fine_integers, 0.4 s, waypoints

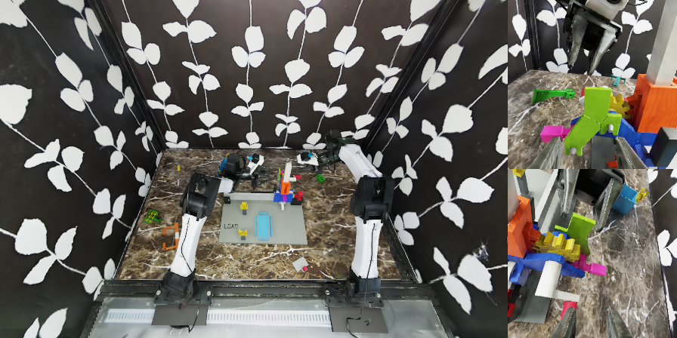R 476 -150 165, 11 77 -63, 94 12 31, 25. L 456 -19 133, -1 -100 -3, -99 1 12, 46. Camera -124 59 883, 63 0 -77, 1 -100 1
47604,-14974,16450,-15217,-20034,-10414,2491,45557,-1878,13349,12777,-11431,11028,4584

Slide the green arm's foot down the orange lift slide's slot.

47593,-14976,16434,-15222,-20029,-10406,2468,45443,-708,15872,12219,-11853,11582,4700
